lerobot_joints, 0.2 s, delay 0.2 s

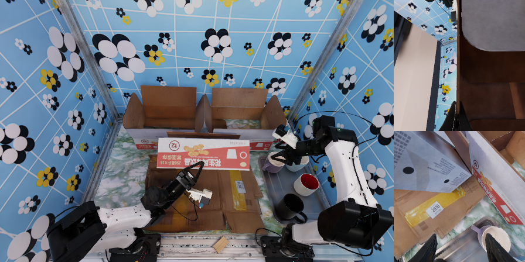R joints -13 82 84 -78 -40 -68, 295 -260 264, 33 58 -74, 86 -50 -1, 58. L joints -52 65 12 77 -3 116, 207 50 304, 60 -70 39, 54 0 -84, 3. Camera -124 62 886, 64 1 -76, 2 -100 1
{"right_j1.pos": -12.8, "right_j2.pos": 81.5, "right_j3.pos": 83.7, "right_j4.pos": -77.8, "right_j5.pos": -40.4, "right_j6.pos": -67.9, "right_grip.pos": 63, "left_j1.pos": -51.8, "left_j2.pos": 65.0, "left_j3.pos": 11.9, "left_j4.pos": 77.1, "left_j5.pos": -2.7, "left_j6.pos": 115.7, "left_grip.pos": 3}

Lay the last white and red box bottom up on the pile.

{"right_j1.pos": -12.8, "right_j2.pos": 81.5, "right_j3.pos": 83.7, "right_j4.pos": -77.8, "right_j5.pos": -40.4, "right_j6.pos": -67.9, "right_grip.pos": 64, "left_j1.pos": -61.9, "left_j2.pos": 62.6, "left_j3.pos": 5.6, "left_j4.pos": 79.6, "left_j5.pos": -14.8, "left_j6.pos": 118.9, "left_grip.pos": 16}
